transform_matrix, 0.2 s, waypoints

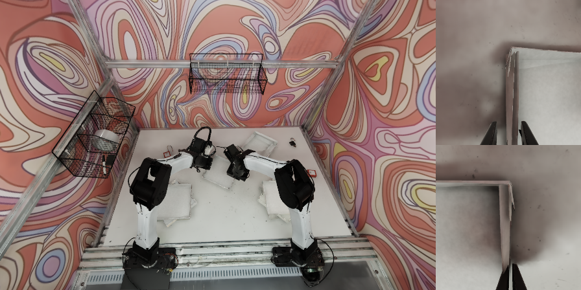R 373 -73 21, 23 3 -97, -43 -89 -13, 4. L 446 79 38, 42 -33 -84, -41 -90 14, 24. Camera -118 37 871, 64 -1 -77, -1 -100 1
right matrix: 0.873 -0.432 0.229 0.373 -0.450 -0.893 0.031 -0.073 0.191 -0.130 -0.973 0.021; gripper: 0.004
left matrix: 0.806 -0.414 0.424 0.446 -0.287 -0.899 -0.331 0.079 0.518 0.144 -0.843 0.038; gripper: 0.024

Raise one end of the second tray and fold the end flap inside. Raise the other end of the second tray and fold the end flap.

right matrix: 0.872 -0.431 0.234 0.375 -0.451 -0.892 0.038 -0.071 0.192 -0.138 -0.972 0.021; gripper: 0.000
left matrix: 0.812 -0.419 0.407 0.445 -0.293 -0.895 -0.336 0.078 0.505 0.153 -0.850 0.023
